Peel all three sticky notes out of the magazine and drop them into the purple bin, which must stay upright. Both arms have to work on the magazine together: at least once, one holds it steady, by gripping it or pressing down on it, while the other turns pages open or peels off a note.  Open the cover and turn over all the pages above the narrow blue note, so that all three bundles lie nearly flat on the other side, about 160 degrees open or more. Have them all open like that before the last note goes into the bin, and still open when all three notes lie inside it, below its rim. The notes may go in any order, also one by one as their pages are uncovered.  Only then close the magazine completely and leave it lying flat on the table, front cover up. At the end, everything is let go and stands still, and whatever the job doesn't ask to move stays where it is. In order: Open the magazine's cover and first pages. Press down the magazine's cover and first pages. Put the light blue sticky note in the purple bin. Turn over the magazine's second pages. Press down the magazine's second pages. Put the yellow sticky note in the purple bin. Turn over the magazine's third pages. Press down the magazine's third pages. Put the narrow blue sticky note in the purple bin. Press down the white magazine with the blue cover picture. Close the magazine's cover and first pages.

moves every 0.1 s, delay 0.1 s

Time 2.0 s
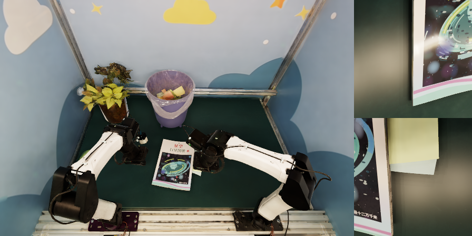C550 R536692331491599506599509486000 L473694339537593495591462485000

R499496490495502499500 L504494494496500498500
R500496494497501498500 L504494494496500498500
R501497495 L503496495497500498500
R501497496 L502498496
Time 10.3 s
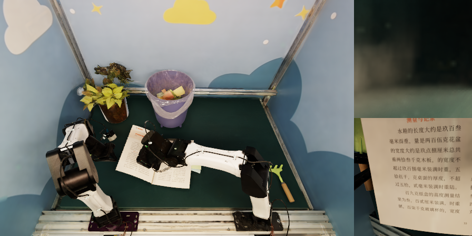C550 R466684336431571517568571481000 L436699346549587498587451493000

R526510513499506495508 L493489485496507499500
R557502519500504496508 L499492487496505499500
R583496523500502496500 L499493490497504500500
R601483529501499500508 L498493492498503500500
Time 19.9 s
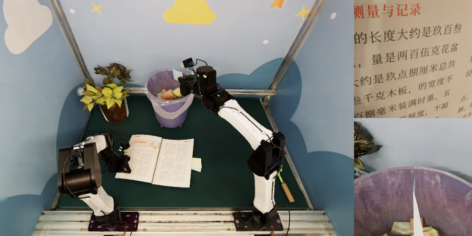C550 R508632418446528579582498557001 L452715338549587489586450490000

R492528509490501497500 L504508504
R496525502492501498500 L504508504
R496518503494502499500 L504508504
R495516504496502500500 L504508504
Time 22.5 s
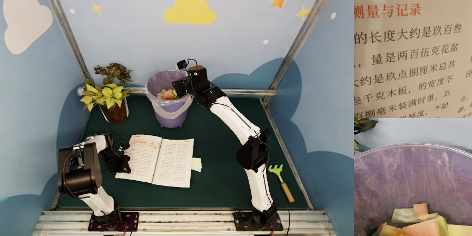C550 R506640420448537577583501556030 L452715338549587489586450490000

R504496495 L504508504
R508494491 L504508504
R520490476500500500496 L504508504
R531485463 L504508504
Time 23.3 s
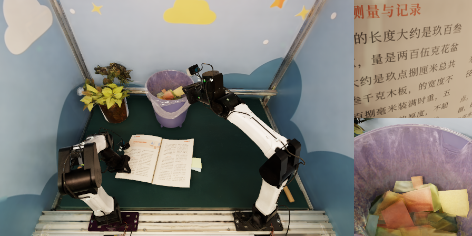C550 R520633402448538577583500556024 L452715338549587489586450490000

R527527442493502498493 L504508504
R517544446488504496494 L504508504
R507563446476512492491 L504508504
R503578443465519489493 L504508504
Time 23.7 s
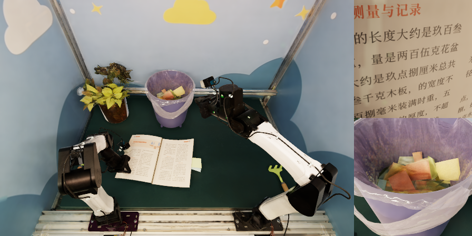C550 R529635382450540577584501554015 L452715338549587489586450490000

R506589441455526485493 L504508504
R513598440448532482500 L504508504
R518596443449533481494 L504508504
R522596440452533480500 L504508504
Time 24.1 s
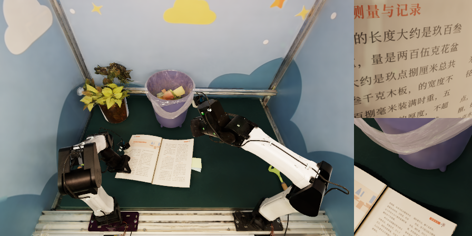C550 R525654364466570563592512537002 L452715338549587489586450490000

R526592436454531480500 L504508504
R525583434457529481500 L504508504
R521576437460526483500 L504508504
R519572437462524484500 L504508504
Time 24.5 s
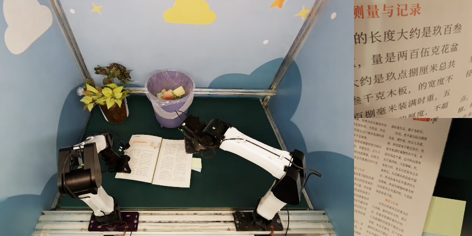C550 R527680347492595531600506505000 L452715338549587489586450490000

R519569441466520485500 L504508504
R519567445470517485500 L504508504
R518558457478512487500 L504508504
R516551467484508488500 L504508504
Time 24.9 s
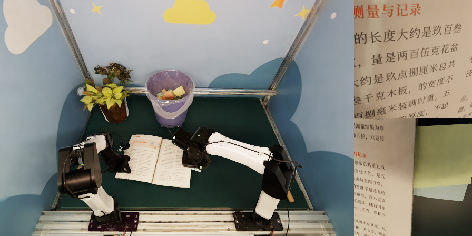C550 R528695336502600508599499490000 L452715338549587489586450490000

R515543479489505489500 L504508504
R514539486492503489500 L504508504
R513535489493502489500 L504508504
R512533489494502490500 L504508504
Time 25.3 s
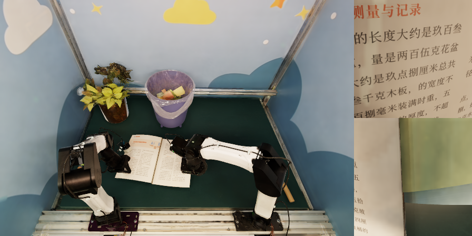C550 R528705333505600503599495486000 L452715338549587489586450490000

R509527489494501490500 L504508504
R506523488494501490500 L504508504
R503521488494501490500 L504508504
R500520488494501491500 L504509504
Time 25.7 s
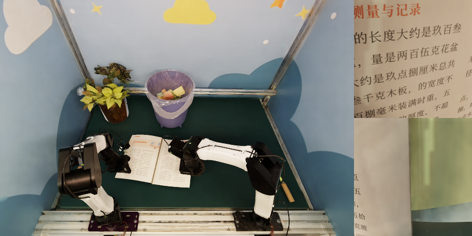C550 R527709334507600502599493485000 L452715338549587489586450490000

R502518488494501492500 L504509504
R501517488494501494500 L504509504
R501518489494500495500 L504509504
R501517489494500495500 L504509504
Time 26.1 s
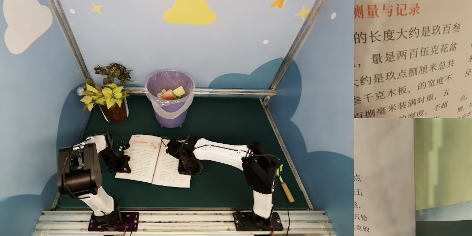C550 R527709334511599502598489485000 L452715338549587489586450490000

R502517489494500495500 L504509504
R501517489495500495500 L504509504
R502518489495500496500 L504509504
R501516489495500496500 L504510504
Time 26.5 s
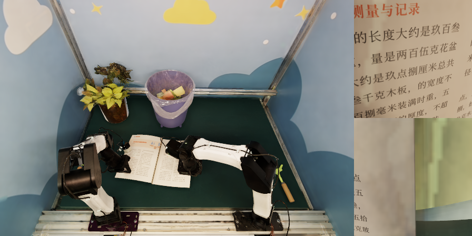C550 R527709334513599502598488485000 L452715338549587489586450490000

R501515489495500497500 L504510504
R501515489495500497500 L504510504
R501515489495501498500 L504510504
R501515489494501498500 L504510504
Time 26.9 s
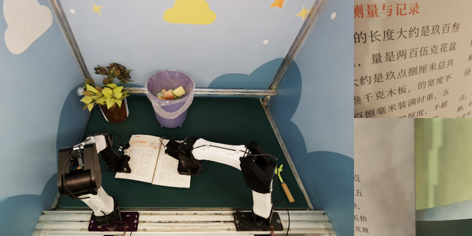C550 R527709334513599502598487485000 L452715338549587489586450490000

R501515489494500498500 L504510504
R501515489494500498500 L504510504
R501515489494500498500 L504510504
R501515489494500498500 L504510504
R501515489494500498500 L504510504
R500515489494500498500 L504510504
R498516490494500498500 L504510504
R497516490494500498500 L504510504
R495516490495500498500 L504510504
R495516490495500499500 L504510504
R496516490495500499500 L504510504
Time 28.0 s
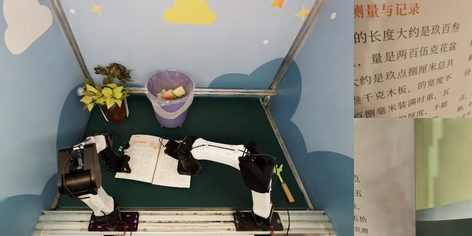C550 R527709334515599502598486485000 L452715338549587489586450490000

R496516490495500500500 L504510504
R496516490495500500500 L504510504
R495516490495500500500 L504510504
R496516490495500500500 L504510504
R496516490495500500500 L504510504
R496516490495500500500 L504510504
R495516490495500500500 L504510504
R496516490495500500500 L504510504
R496516490495500500500 L504510504
R496516490495500500500 L504510504
R496516490495500500500 L504510504
R495513490495500500500 L504510504
R494511490495500500500 L504510504
R493506491495500500500 L504510504
R492501491495500500500 L504510504
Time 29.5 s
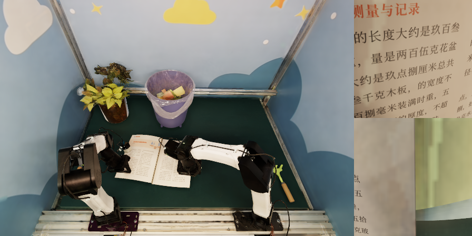C550 R527709334516599501598485485000 L452715338549587490586450490000

R490495491495500501500 L504510504
R488488491496500502500 L504510504
R485483492497500504500 L504509504
R482479493497500506500 L504508504
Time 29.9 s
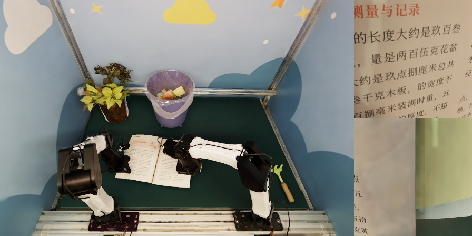C550 R526707333518598500597482485000 L452715338549587490586450490000

R479475493498500509500 L504508504
R476474494498500511500 L504508504
R472473495498500516500 L504508504
R468471495499500520500 L504508504
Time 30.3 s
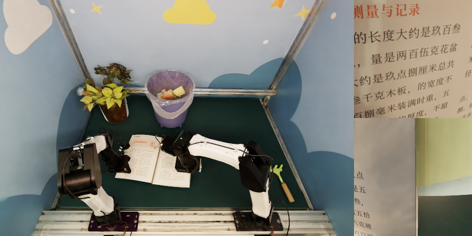C550 R525702334518598500597483485000 L452715338549587490586450490000

R461468496501501528500 L504508504
R454463497502501536500 L504509504
R446462499502501542500 L504508504
R441466500502501545500 L504508504
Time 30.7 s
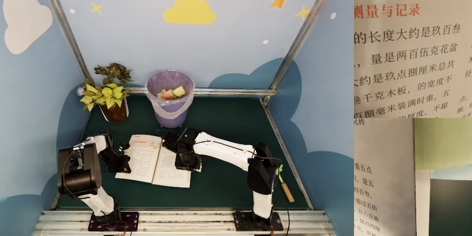C550 R522695334505600504599496484000 L452715338549587490586450490000

R435473501501501542500 L504508504
R430476502501500539500 L504508504
R433479503501500532500 L504508504
R452483503501502521500 L504508504
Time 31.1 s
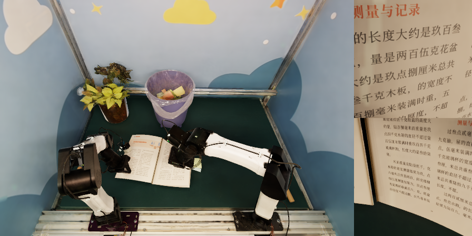C550 R504686334466594507593534484000 L452715338549587490586450490000

R461489505500504515500 L504508504
R463493506500505513500 L504508504
R464495507501505512500 L498500505
R465496507502505511500 L493491507
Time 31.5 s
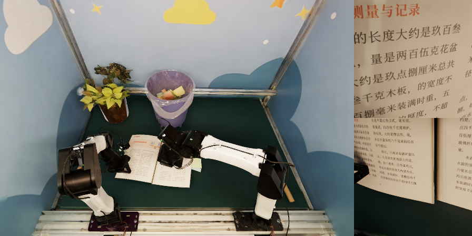C550 R489685336450586510584551482000 L452715338549587490586450490000

R464498508502506510500 L484479509
R464499509502506510500 L475469512
R463503510503507509500 L466463509
R462506512503507508500 L463462502
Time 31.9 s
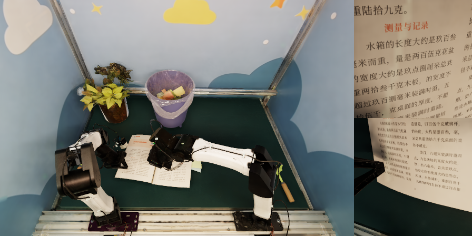C550 R477686336442580512578560479000 L445707344549587495586451489000

R464508513504508507500 L464466497497503500500
R466508514504508507500 L466469494496504499500
R478504513504507505514 L478478492496504499500
R487500512503506504506 L488486491496504499500
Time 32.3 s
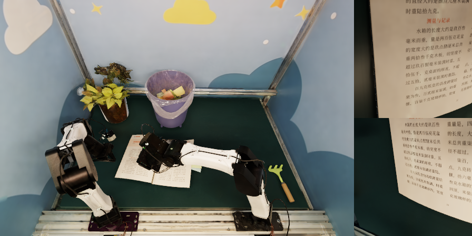C550 R466691337438577515573564477001 L434699346549587496587451490000

R513489513503504504506 L497493490497504499500
R534481515504503505500 L499495493498503499500
R565474515504501506508 L499497496
R584458519505499510506 L498497498
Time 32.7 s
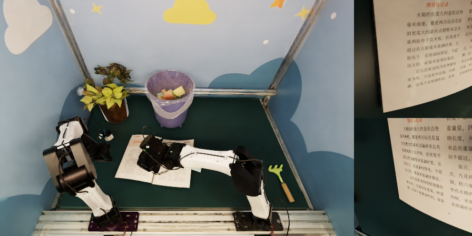C550 R472695338437576516572565475009 L433697344550586492585449488000

R590448521507497514509 L498498499
R587449518508494516506 L498498499
R577469510508492514508 L498498500
R569487503507491511506 L498499500
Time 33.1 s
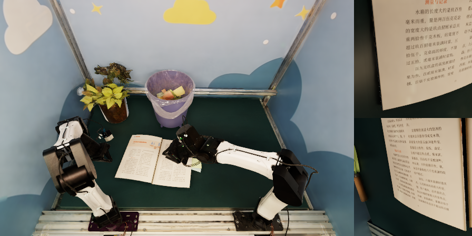C550 R499682345429567521563574477019 L433696344550586492585450488000

R565506499507490511507 L503502499
R564514498508490511505 L509505499
R562520498510490513507 L523514497
R558521498511490514505 L536523495
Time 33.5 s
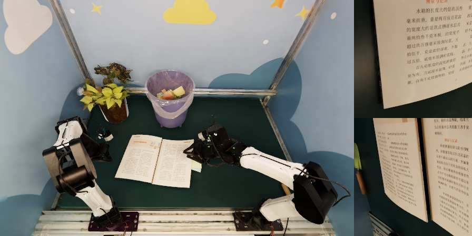C550 R522687348422560521556580480027 L433697343550586491585449488000

R552521497513489515507 L544527496
R547521497514489515505 L544526501505497501500
R537517496514489514508 L534524507507495501500
R530518495513490512505 L527523510507494501500
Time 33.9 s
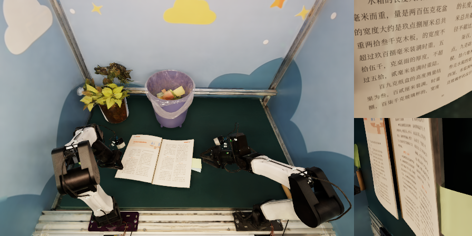C550 R542698349416549522547587485036 L446706338549586484585449487000

R519511493511491510506 L518522512507494501500
R512504492510492508500 L514522512507495500500
R505497493508493505500 L510519511506496499500
R502496494506495504500 L508517509505497499500
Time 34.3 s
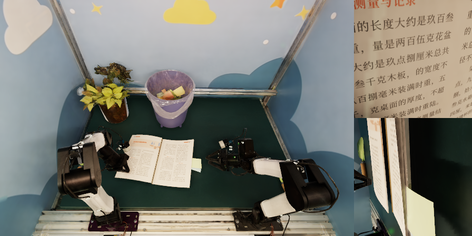C550 R548703349411540521540591496043 L451714339548587488586451488000

R502498493503497502500 L507512507504498499500
R502499494501498502500 L507509505503498499500
R503500493 L507507504503499498500
R503500493 L507506503
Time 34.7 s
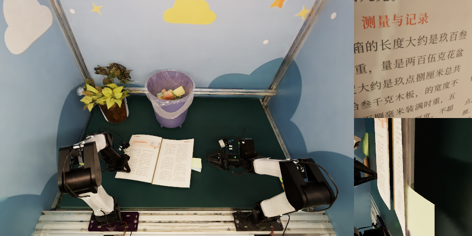C550 R548702349410539520539592499043 L451715339548587489586451489000

R503501494 L507506503
R502500495 L507506503
R501499497 L506506503
R500499497 L506506503
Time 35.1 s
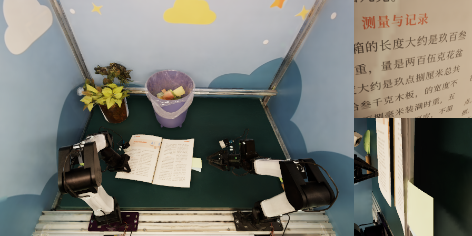C550 R549702348409538519538592499043 L452715340549587490586450489000

L505506502
L504506502
L503506502
L503506502
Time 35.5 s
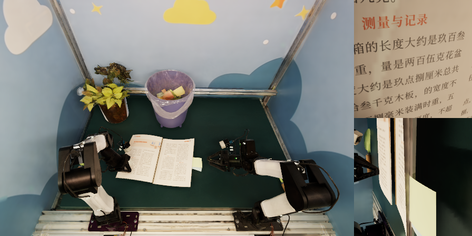C550 R549702348409538519538592499043 L452715340550586490586449490000

L503506502
L503506502
L503506502
L503506502
L503506502
L503506502
L503506502
R499500499500500497495 L503506502
R497499498499500494495 L503506502
R495498496498501487492 L503506502
R491497495497501480495 L503506502
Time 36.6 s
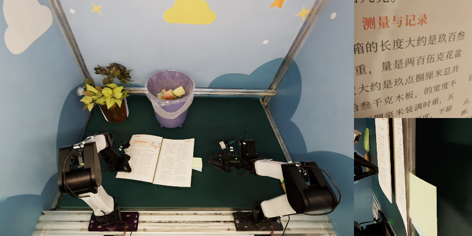C550 R548702346410540518540592497038 L453715340550586490586449490000

R489495494496501472491 L503506502
R490498492494503466494 L503506502
R492503488491504460491 L503506502
R495507485489507456494 L503506502
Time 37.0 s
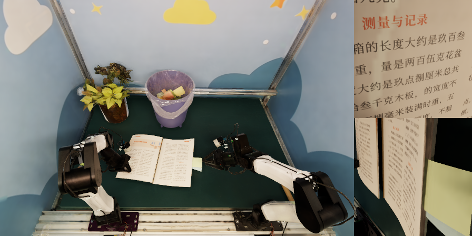C550 R540696343423562513563578499027 L453715340550586490586449490000

R499509484488508453491 L503506502
R502511484488509450494 L503506502
R506515484489509449491 L503506502
R508515484490509450494 L503506502
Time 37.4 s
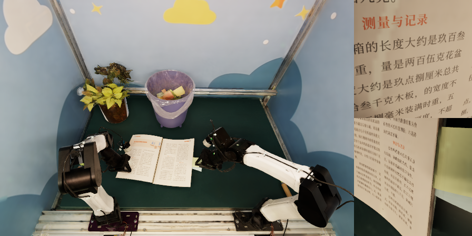C550 R533694337449586507585552495017 L453715340550586490586449490000

R512515485492509453493 L503506502
R513513487494508456500 L503506502
R515515489496507463500 L503506502
R516515491497505468500 L503506502
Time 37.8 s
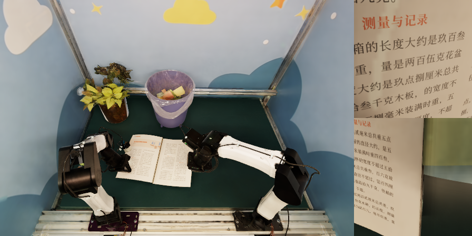C550 R528698332488599499599511489007 L453715340550586490586449490000

R518520494499504475493 L503506502
R517523498500503480493 L503506502
R516527500501502485500 L503506502
R515530502501501487500 L503506502
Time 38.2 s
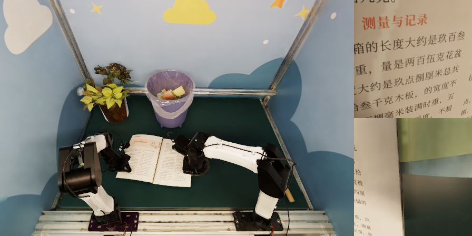C550 R530703330504600496599495486000 L453715340550586490586449490000

R512531502501500489500 L503506502
R506530504502500491500 L503506502
R499523505502500493500 L503506502
R495518505503500494500 L503506502
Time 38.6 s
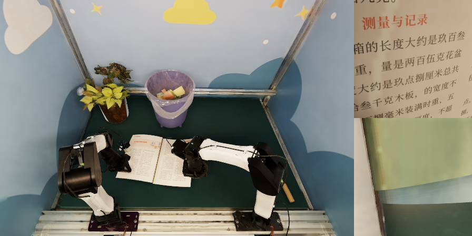C550 R531710330509599495598491485000 L453715340550586490586449490000

R492513505502499494500 L503506502
R489508507503499495500 L503506502
R490504508503500495500 L503506502
R491503507503500497500 L503506502
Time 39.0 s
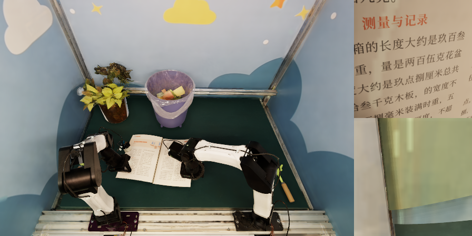C550 R530713329514599493598485485000 L453715340550586490586449490000

R490504507504499499500 L503506502
R490504507504499500500 L503506502
R490504507504499500500 L503506502
R490504507504499500500 L503506502
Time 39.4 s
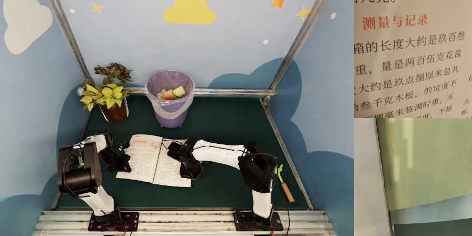C550 R530712329515599493598484485000 L453715340550586490586449490000

R490504507504498500500 L503506502
R490503507503498501500 L503506502
R490503507503499502500 L503506502
R490503507503499503500 L503506502
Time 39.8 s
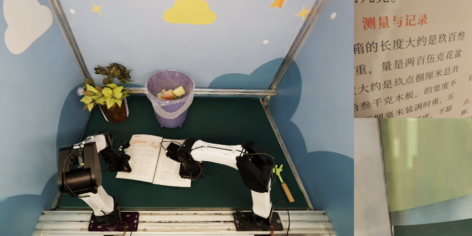C550 R530713329518598494597481485000 L453715340550586490586449490000

R490502506503500504500 L503506502
R490502506503500504500 L503506502
R490502506502500505500 L503506502
R490502506502500505500 L503506502
R490502506502500504500 L503506502
R490502506502500504500 L503506502
R490502506502500504500 L503506502
R490502506502500505500 L503506502
R490502506503500505500 L503506502
R490499506503500505500 L503506502
R489496506502500505500 L503506502
R488491506502500505500 L503506502
R487486507503500505500 L503506502
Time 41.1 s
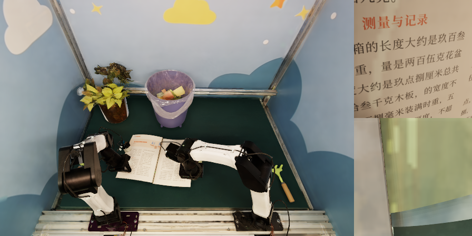C550 R530713329519598494597480486000 L453715340550586490586449490000

R485480507503500505500 L503506502
R484476506503500506500 L503506502
R482474506503500507500 L503506502
R480473506503500508500 L503506502
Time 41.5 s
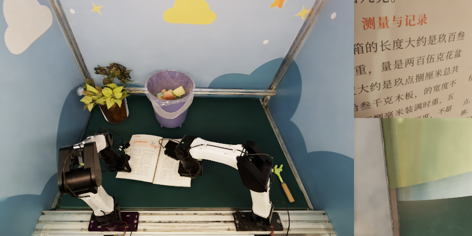C550 R529708330520598495597480485000 L453715340550586491586449490000

R476470506503500512500 L503506501
R472468506503500516500 L503506501
R472470506504500518500 L503506501
R470470507504500520500 L503506501
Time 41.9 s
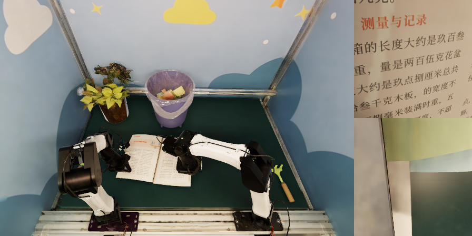C550 R526701331517598496597482486000 L453715340550586491586449490000

R473476506504500518500 L503506501
R478484506503500515500 L503506501
R482491505503500512500 L503506501
R485494505502500510500 L503506501
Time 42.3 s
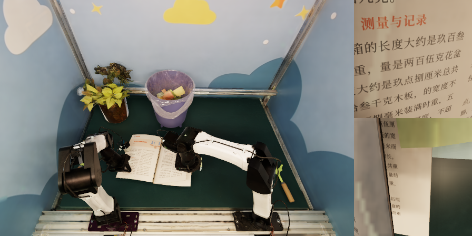C550 R523696331509600497599491485000 L453715340550586491586449490000

R485495505502500509500 L503506501
R485495505502500510500 L503506501
R485495505502501510500 L503506501
R485495505502501509500 L503506501
R485495505502500510500 L503506501
R485495505502500510500 L503506501
R485495505502500509500 L503506501
R485495505502501509500 L503506501
R485495505502501509500 L503506501
R482491505503501514500 L503506501
R479487506503501518500 L503506501
R471480507504501526500 L503506501
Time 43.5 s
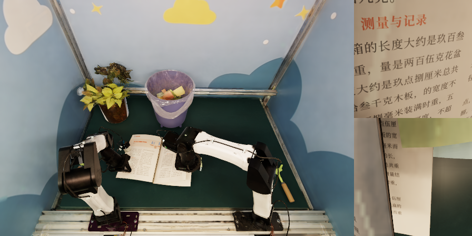C550 R522695331507600498599493486000 L453715340550586491586449490000

R467476507505501531500 L503506501
R463478507504502531500 L503506501
R467480504502502527500 L503506501
R476484498499503519500 L503506501
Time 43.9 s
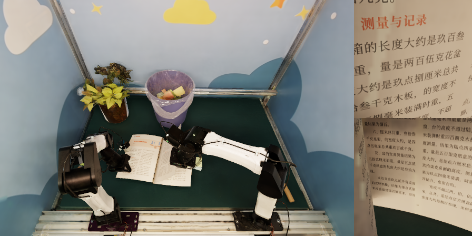C550 R506688336471595507595530487000 L453715340550586491586449490000

R479486495497504515500 L503506501
R479488495497505513500 L503506501
R478491494497504511500 L503506501
R477496494497504509500 L502505501
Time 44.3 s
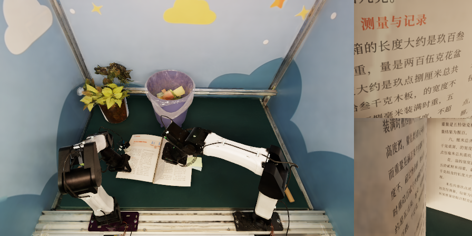C550 R496683338454588512587547486000 L453715340550586491586449490000

R477501496496505507500 L502505501
R477507498496505505500 L496494503
R478510499496505504500 L490483504
R478512500497505504500 L481472506
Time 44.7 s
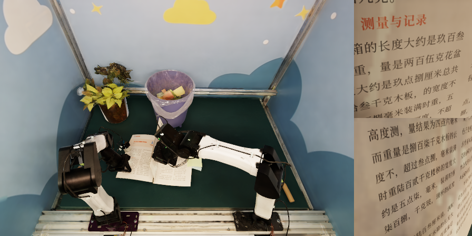C550 R482682339442580515579559484000 L453715340550586491585449490000

R477513500497506504500 L473464508
R475516502498506503500 L464460504
R474519504498507502500 L460459498
R478521505499508501500 L462464494496503501500
